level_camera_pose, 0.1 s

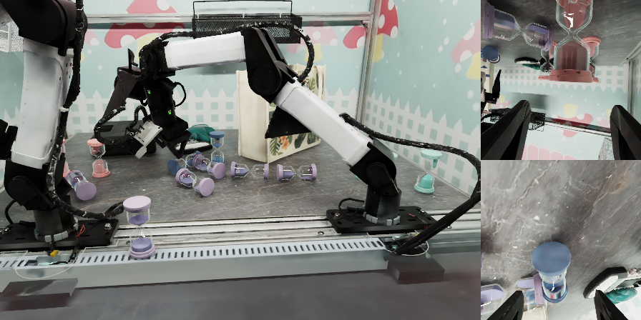R -179 269 830, 3 92 39, -74 -25 63, 59. L -465 221 651, 17 65 74, -98 0 22, 64. Camera 346, 0 34 94, 100 0 0
R455567457503592539426475563059 L384555413517565574402500522064

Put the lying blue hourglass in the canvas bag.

R455571457504591542425475562059
